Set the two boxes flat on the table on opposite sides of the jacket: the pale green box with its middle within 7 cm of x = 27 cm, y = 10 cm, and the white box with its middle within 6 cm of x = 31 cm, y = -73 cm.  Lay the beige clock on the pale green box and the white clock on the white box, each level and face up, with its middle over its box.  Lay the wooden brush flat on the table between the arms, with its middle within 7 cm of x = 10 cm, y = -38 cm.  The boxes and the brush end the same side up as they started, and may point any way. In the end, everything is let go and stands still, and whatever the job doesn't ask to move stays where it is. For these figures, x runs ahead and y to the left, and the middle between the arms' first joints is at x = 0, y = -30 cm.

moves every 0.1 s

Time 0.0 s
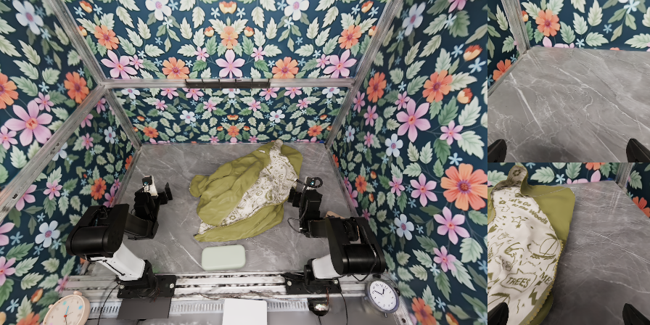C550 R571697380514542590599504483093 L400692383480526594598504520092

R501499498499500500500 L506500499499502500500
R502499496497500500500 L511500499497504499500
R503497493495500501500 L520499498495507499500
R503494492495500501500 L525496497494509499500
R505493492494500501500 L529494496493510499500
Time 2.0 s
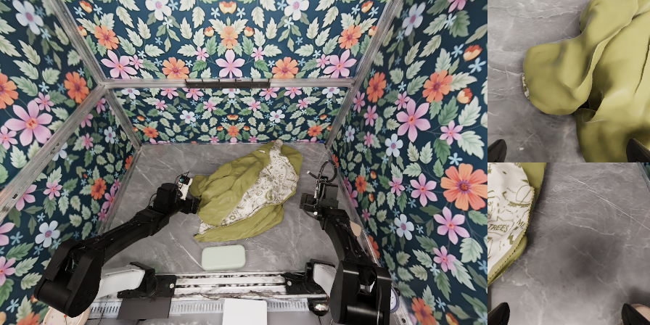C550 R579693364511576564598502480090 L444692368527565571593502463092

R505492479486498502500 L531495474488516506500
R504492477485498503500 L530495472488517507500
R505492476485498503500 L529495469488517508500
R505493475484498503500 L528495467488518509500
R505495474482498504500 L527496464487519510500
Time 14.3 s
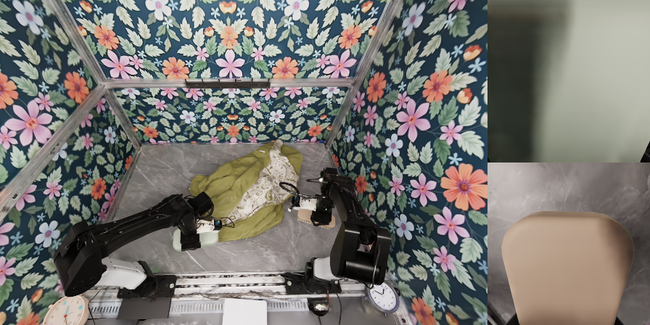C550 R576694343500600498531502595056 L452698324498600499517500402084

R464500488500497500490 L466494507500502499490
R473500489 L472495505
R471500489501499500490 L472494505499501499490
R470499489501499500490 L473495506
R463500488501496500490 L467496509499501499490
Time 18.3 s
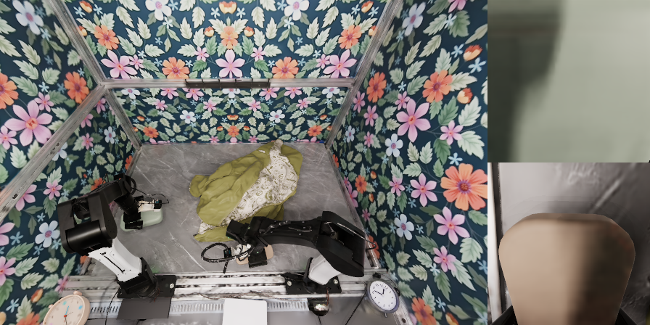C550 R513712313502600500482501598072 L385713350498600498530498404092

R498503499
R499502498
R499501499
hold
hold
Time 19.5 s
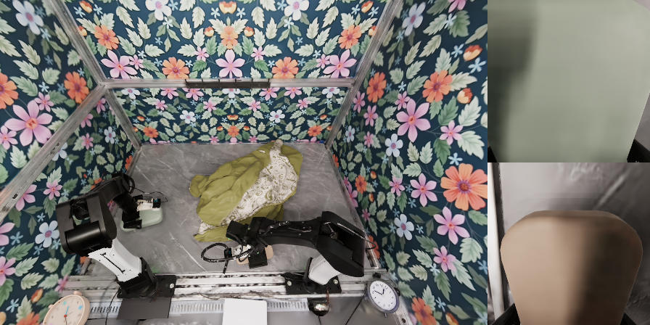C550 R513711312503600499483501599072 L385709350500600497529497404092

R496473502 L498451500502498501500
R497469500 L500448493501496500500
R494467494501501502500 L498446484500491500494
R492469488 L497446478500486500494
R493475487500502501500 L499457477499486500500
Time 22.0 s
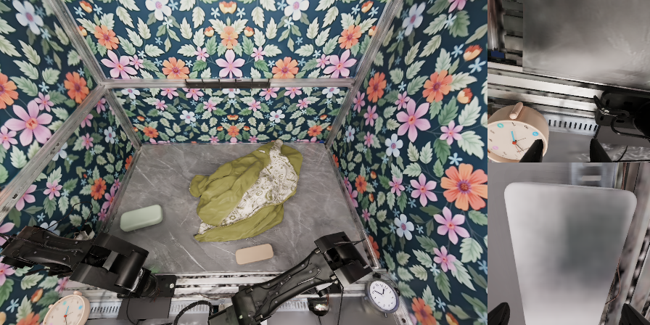C550 R507701265504600502502498600091 L373684293501600500598499522035

R492496497499505503500 L503498482499482500500
R492496499500503503500 L504498484499483500500
R493496500500502503500 L505498485499484501500
R493496500 L505498484499482501500
R494496499 L505498490499488501500
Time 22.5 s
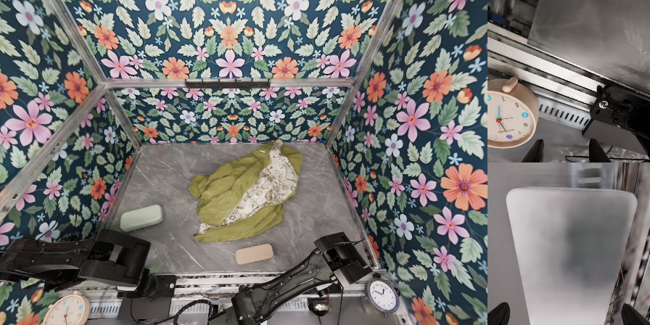C550 R506701264503600501505499600091 L373684286501600500590499543034

R495496499 L504498492499490500500
R496497500 L504499492499490500500
R498498501 L504500490499488500500
L504500490499488500500
L503500491499489501500
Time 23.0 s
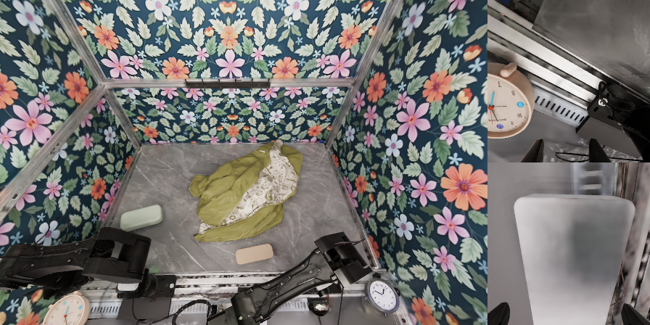C550 R505701264502600501506499600091 L374685283502600501584498554034

L502499493499491501500
L502498495499494501500
L501497497499496502500
L501498498499497502500
L500497499
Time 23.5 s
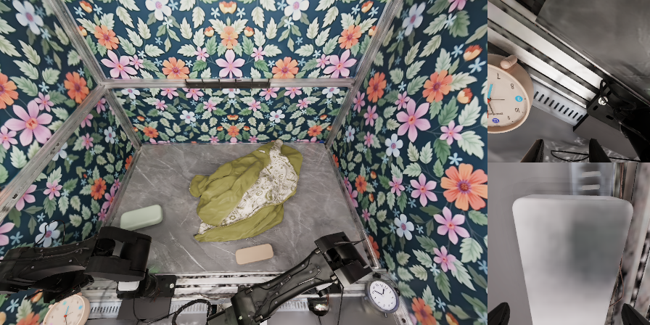C550 R505701264502600501506499600091 L375685282502600501581498558034

L500498499
L500498499
L500498499
hold
hold
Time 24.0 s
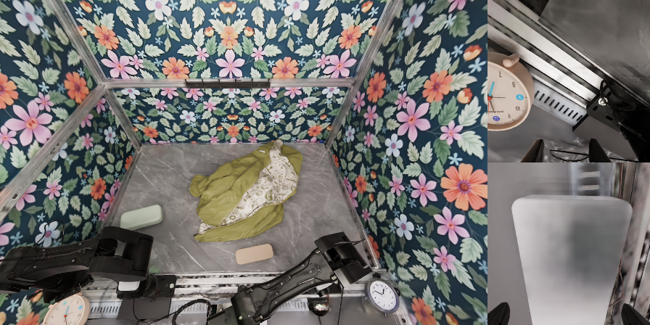C550 R505701264502600501506499600091 L375684282501600501580499560034

hold
hold
R499502501
R498504503500499499500
R498507504
R499507503
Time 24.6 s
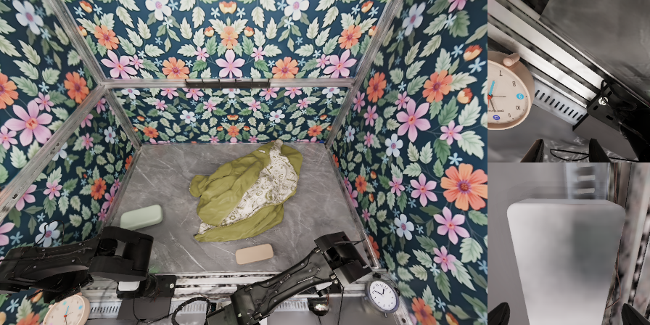C550 R504701265501600501507499600091 L375684282501600500580499560034

R500510501
R502513500
R503516501
R505519501500498497500
R506520502501498496500
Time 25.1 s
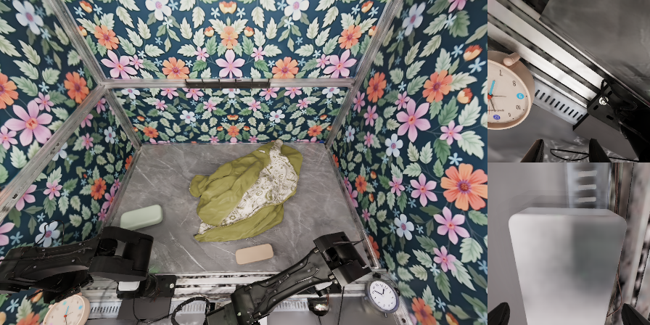C550 R503702265499600500506500600091 L375684281501600500580499560034

R506520501501498496500
R505520501500499497500
R506520501500499497500
R506520501500499497500
R506520500500499496500
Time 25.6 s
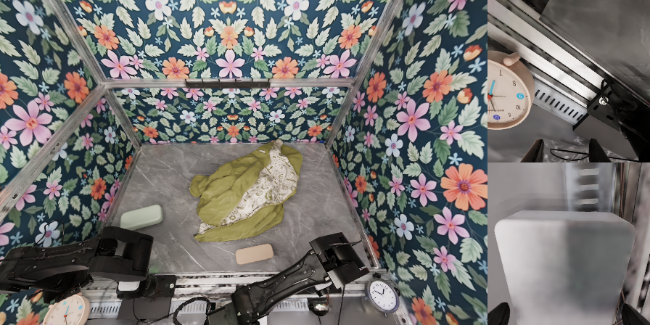C550 R503706265499600500506500600091 L375684281501600500580499560034

R506520500501498496500
R507519500501499496500
R507516500500499496460
R508513501500499497460
R508512501501499496460
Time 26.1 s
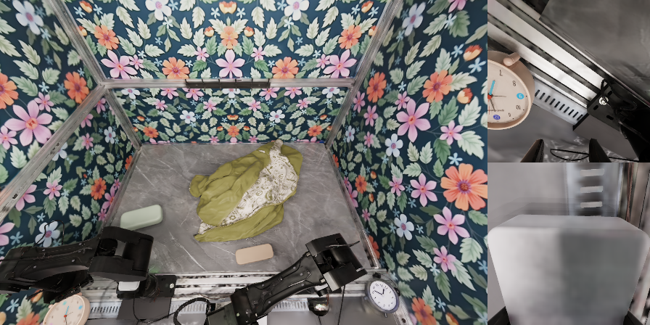C550 R502708265499600500506500600080 L375684281501600500580499560034

R508512501501499496460
R508512501501499496460
R508511501501499496490
R508511501501499496490
R508511501501499496490
R508511501501499496490
R508511501501499496490
R508511501501499496490
R508511501501499496490
R508511501501499496490
R506505501501499496490
R505499500501499496490
R502488500501499496490
R499476499500499497490
R499460507
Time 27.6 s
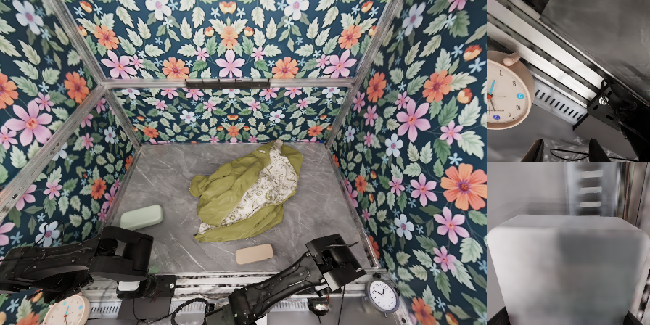C550 R502705265500600500506500600080 L375684281501600500580499560034

R502450516
R509456530500500499490
R515465538
R517476537500499498490
R519485536
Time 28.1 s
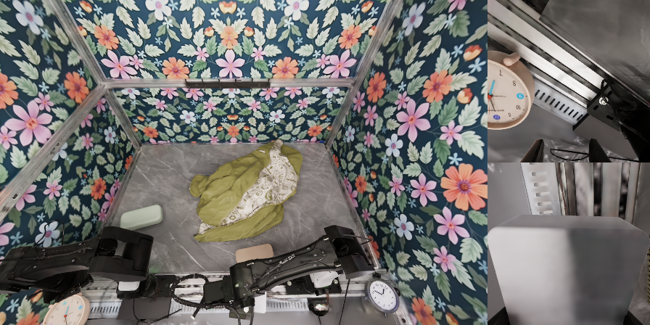C550 R502693278500600500510500599080 L375684281501600500580499560034

R521490536500498499490
R520493531
R523493531
R523494531499497500490
R521496525
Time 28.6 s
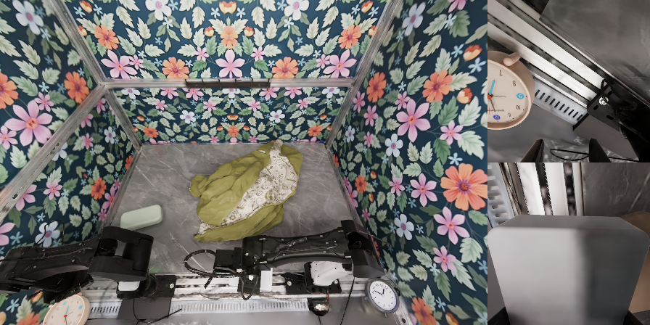C550 R508692293500600500513500599080 L375684281501600500580499560034

R523495525
R525496526499497500490
R521496520499497500490
R522496521
R522496522499497500490
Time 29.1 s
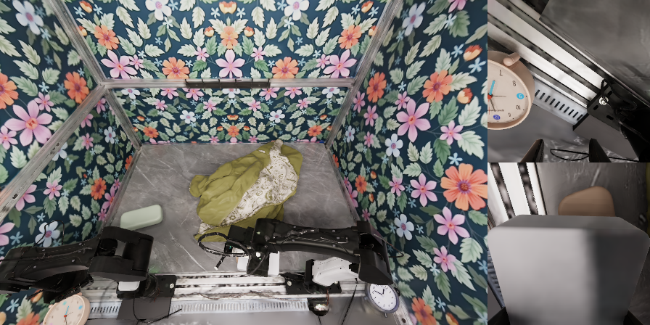C550 R515692304499600501515500599080 L375684281501600500580499560034

R526497527
R527496529499498500490
R527496527499496500490
R526497525498496499490
R527497524498496499490
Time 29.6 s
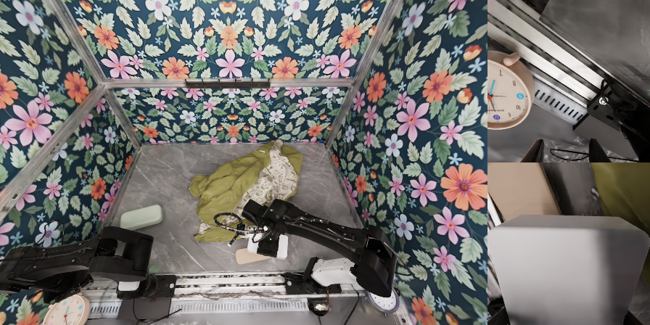C550 R525691319499600501520499598080 L375684281501600500580499560034

R528497523498496500490
R529497521498495500490
R529497520498495500490
R530497517498495500490
R531497517498495500490
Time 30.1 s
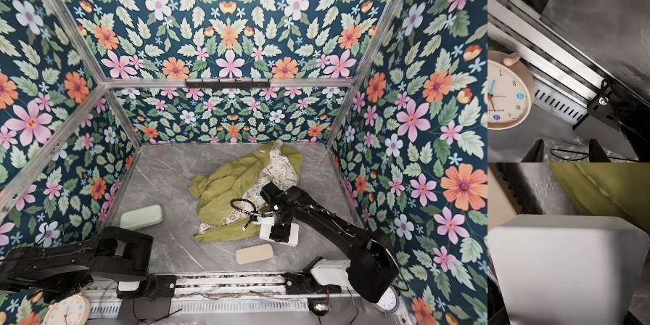C550 R537692331500600501523499597080 L375684281501600500580499560034

R531497517498496501490
R531497518498496501490
R530496521498495501490
R529495525498495501490
R517494520500494502490
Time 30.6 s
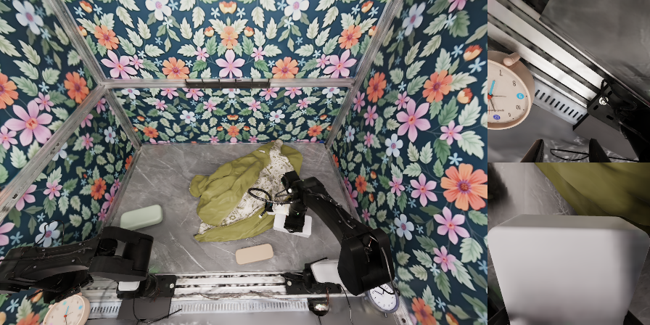C550 R552692340502600499526501597080 L375684281501600500580499560034

R517494522500495502490
R519494524500495502490
R520494526500497502490
R524495527501497502490
R525494526501497502490
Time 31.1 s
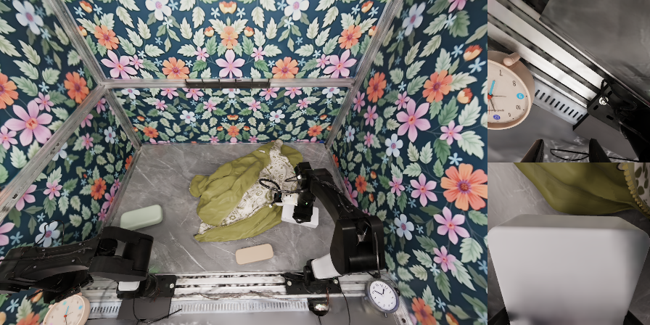C550 R561692349501600498526501597080 L375684281501600500580499560034

R528494528501497502490
R531494527501497502490
R532495524500497501490
R534495522500497501490
R522495516500497501490
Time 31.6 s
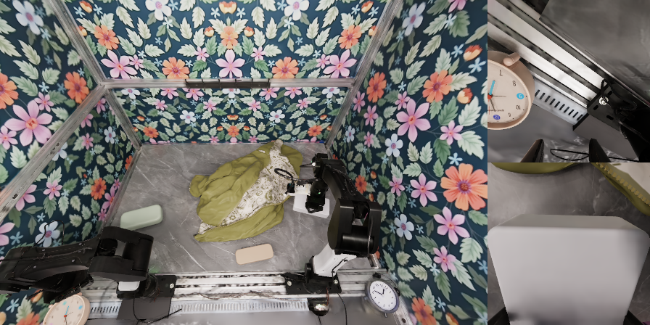C550 R576692360501600499528501596080 L375684281501600500580499560034

R524500512500497501490
R527504511500497501490
R534507513
R532516514
R525521512501497501490
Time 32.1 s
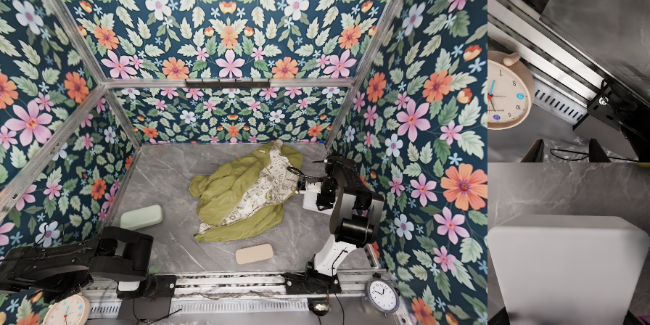C550 R588697364501600498529502596080 L375684281501600500580499560034

R518522509501497501490
R510522506501497501490
R504522502
R500520500
R500517500
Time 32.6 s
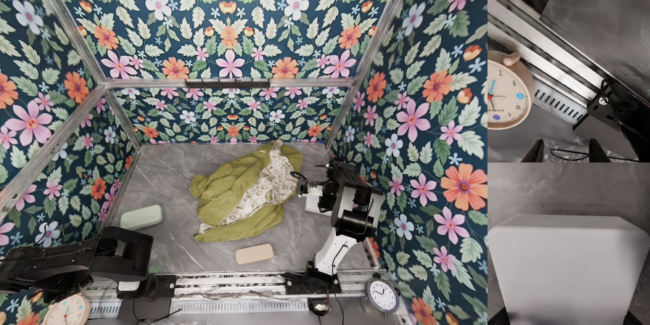C550 R592706366501600499527501596080 L375684281501600500580499560034

R500514501
R500511500
R499508499
R498508498
R497509497
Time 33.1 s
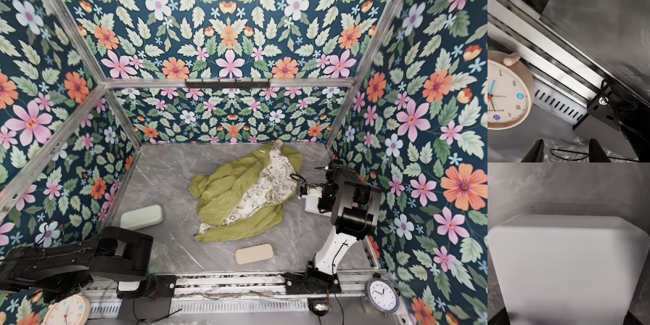C550 R593710367501600500526499596080 L375684281501600500580499560034

R497510496
R497508496498500502490
R497506497
R497505497498500502514
R497505496498500502513
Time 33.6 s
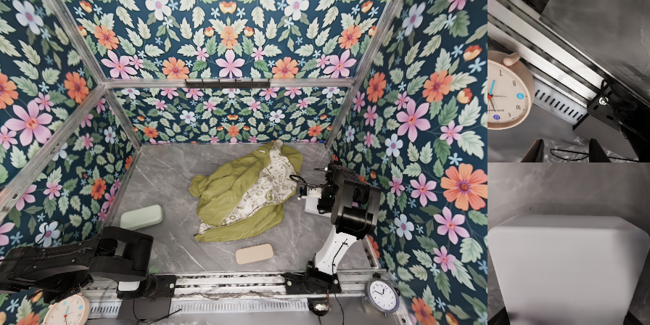C550 R593711367501600501526499596085 L375684281501600500580499560034

R497505496498500502512
R496505495497500502500
R497504495498500502500
R497502496
R497500497
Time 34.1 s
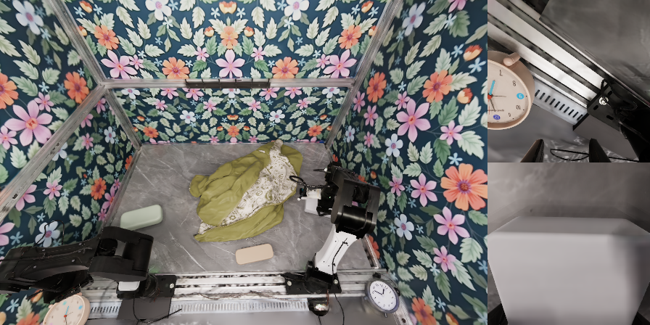C550 R593712367501600499526501596091 L375684281501600500580499560034

R498499499
R498499499
R499499499
hold
hold
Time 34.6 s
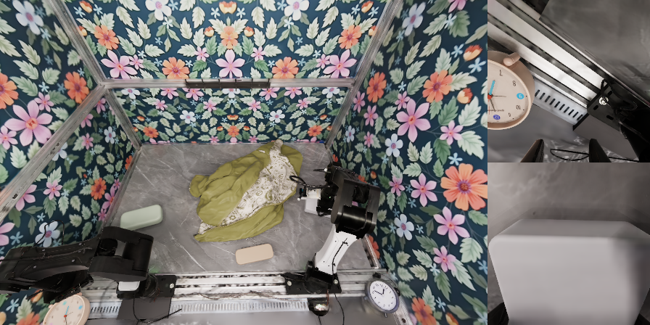C550 R592712366500600499526501596091 L375684281501600500580499560034

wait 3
R501494501 L498503497500502500500
R501489503 L496506494500503500500
R502475501 L494510490500505500500
R503461501501501500500 L492514487500506500500
R503461500 L493514490500506500500
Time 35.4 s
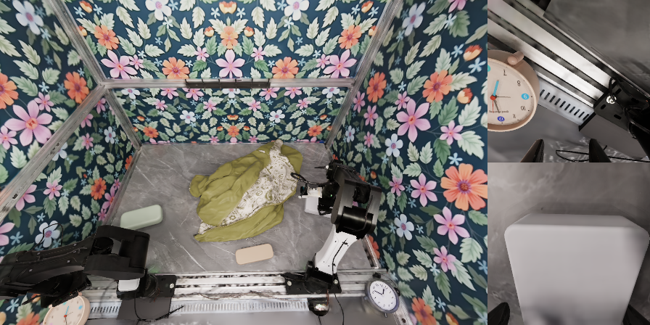C550 R593708366499600497527503596091 L373686279502600500581499558034

R505464486502506499491 L493515490500507500500
R506472471501511499491 L492514489499508501500
R507478463500513500495 L493515488499507500500
R507486458500515500490 L493515488499507500500
R507492458500516500490 L492516487499507500500
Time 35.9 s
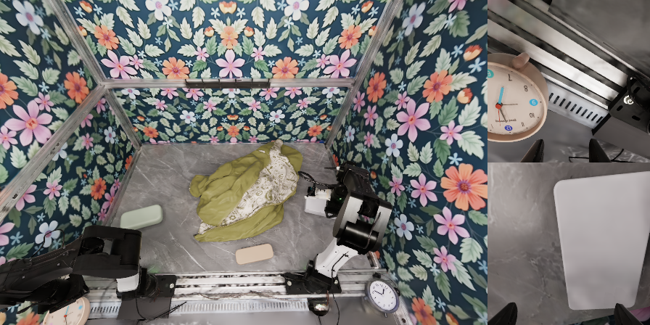C550 R596699355499600498539502592077 L371691275502600500585498552034

R507495458500517500494 L493516487499508501500
R508495459501517499490 L493516486499508501500
R508495460502517499490 L492516486499508501500
R508496460502517499494 L492516486499508500500
R509497460502517499491 L495513490499506500500
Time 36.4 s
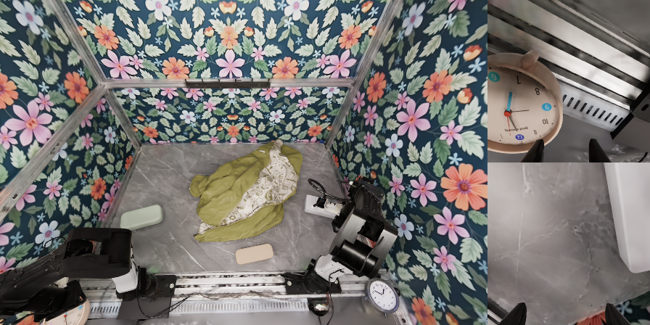C550 R600698336499600498559502581062 L368696270502600500589498546034

R509498460501517499492 L498509494499505500500
R506498468501513499500 L500505496499503500500
R506498468501513499493 L502505497
R506498465500513499493 L503505497
R505498473500509499500 L503505498
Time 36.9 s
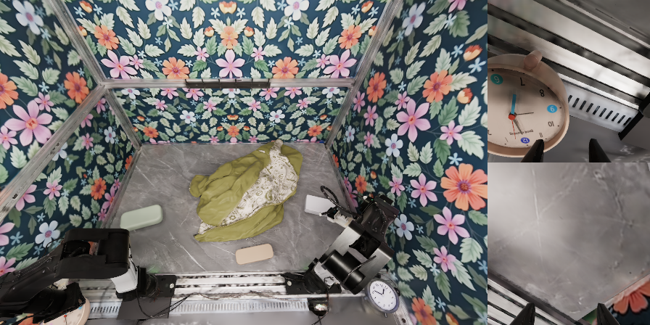C550 R604698321499600499576502565051 L367697270501600500590499543034

R504498473500508499494 L503504498
R506499471500509499494 L501502499
R507500464500512500492
R507499464500512499495
R506499466500511499494
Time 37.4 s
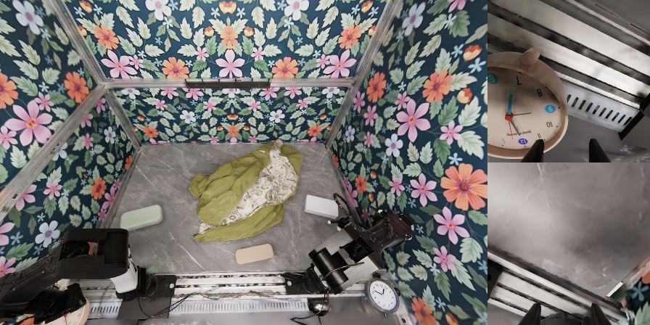C550 R607698308499600500587501550040 L367697269502600499590499543034

R505499467500510500500
R505499467500511500495
R505500468500511500500
R505500468500512500500
R506500468500513499500
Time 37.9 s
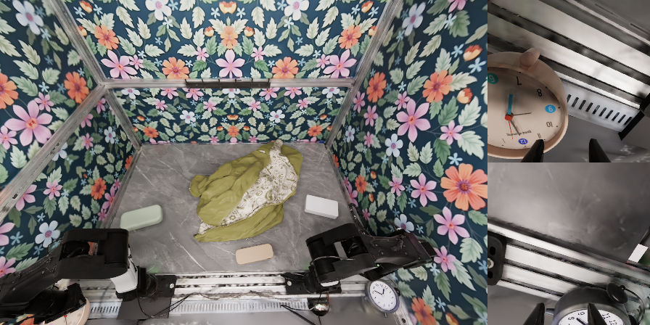C550 R610698294499600500595501530036 L367697269502600499590499543034

R506500469500513499500
R507500473500512500500
R507500478500510500500
R509500482500508499500
R511499485499506497500
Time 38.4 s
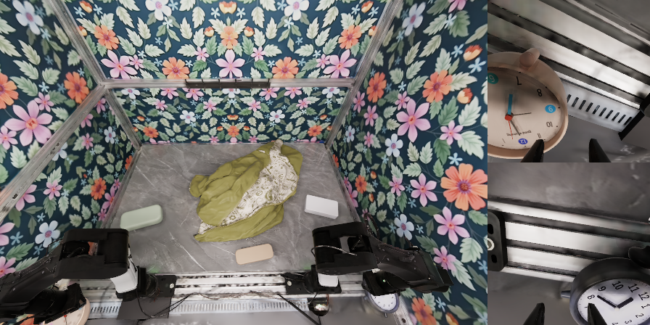C550 R610699283495600501599505513036 L367697269502600499590499543034

R512499487499505496500
R512499489499504496500
R512499489499504496500
R512499489499504496500
R512499489499504497500
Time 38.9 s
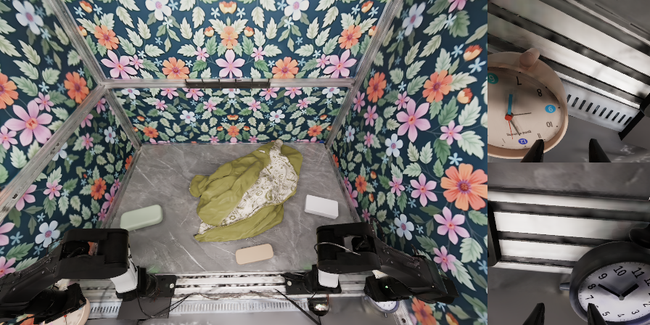C550 R611700280496600501600504505036 L367697269502600499590499543034

R511498490499503497500
R511497493499501497500
R510497496499500496500
R510496497499499496500
R509497497499499496500
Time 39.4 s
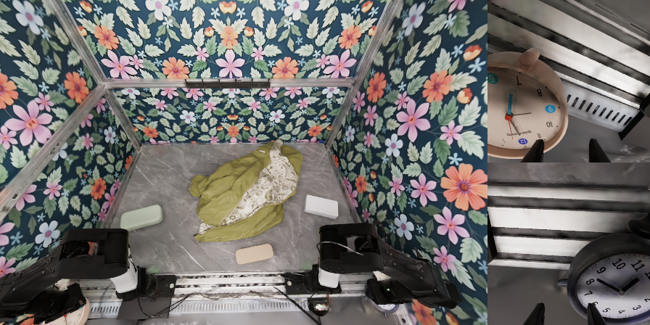C550 R612700278496600501600504503036 L367697269502600499590499543034

R509497498499500497500
R508497498499500497500
R506497499
R503499499
hold
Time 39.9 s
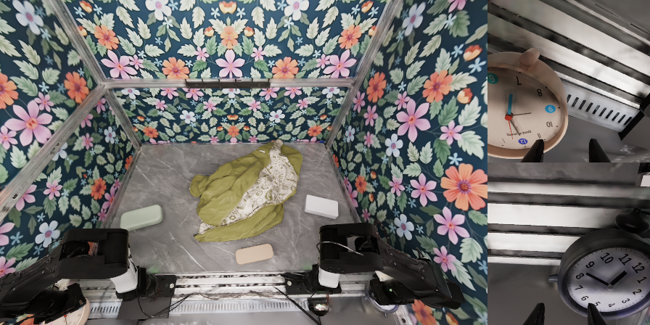C550 R614699278499600501600501503035 L367697269502600499590499543034

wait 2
R498506500 L500506500
R498511500 L500512500
R497515500 L500517500
R494518500 L497516499
R494517500 L495513498500500503500
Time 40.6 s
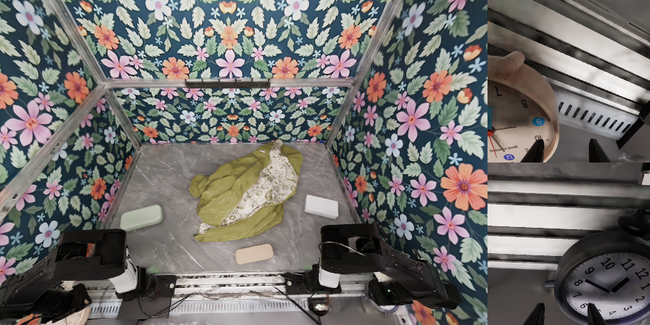C550 R614702277500600500600500503035 L369702270505600500590496543034

R495515500 L493511498499499504500
R495512500 L494509498499499503500
R495512500 L494508499
R495512500 L494508499
R494512501 L495509499
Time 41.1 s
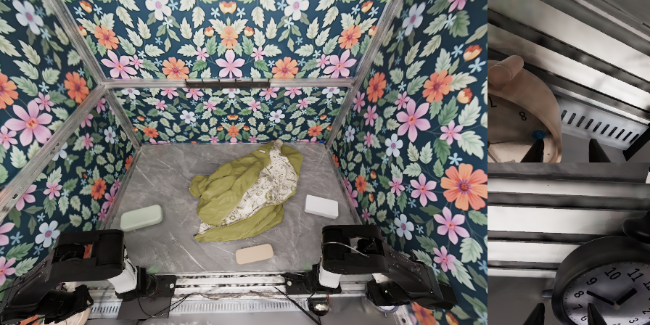C550 R615705277500600500600499503035 L368706269504600500590497543034

R494510501 L496507499
R494508501 L496504499
R494506501 L496502499
R493506501 L496502499
R493506501 L496502499
